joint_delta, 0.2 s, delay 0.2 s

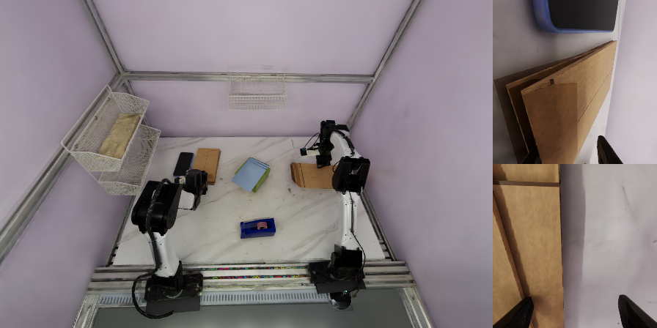R joints -10 148 139 -74 -1 -93, 520 -388 44, 12 -1 -99, 99 -11 12, 79. L joints -11 113 44 37 -3 -91, 465 217 35, 84 -12 -53, 52 -9 85, 43. Camera -115 77 875, 61 -8 -79, -9 -100 3

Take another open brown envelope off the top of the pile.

R500500500500500500501 L500452553306507490501
